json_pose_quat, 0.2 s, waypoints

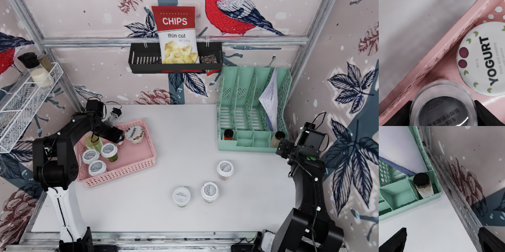R 331 -471 187, 66 -34 -67, -45 -89 0, 85. L 493 300 72, 36 -17 -92, -44 -90 -1, 72. Camera -124 -59 875, 64 0 -76, 0 -100 -1
{"right": {"position": [0.331, -0.471, 0.187], "rotation": [0.095, 0.889, -0.212, 0.395], "gripper": 0.085}, "left": {"position": [0.493, 0.300, 0.072], "rotation": [0.043, 0.954, -0.220, 0.201], "gripper": 0.072}}

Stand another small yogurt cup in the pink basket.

{"right": {"rotation": [0.095, 0.889, -0.213, 0.395]}, "left": {"position": [0.490, 0.300, 0.065], "rotation": [0.044, 0.954, -0.220, 0.198], "gripper": 0.068}}
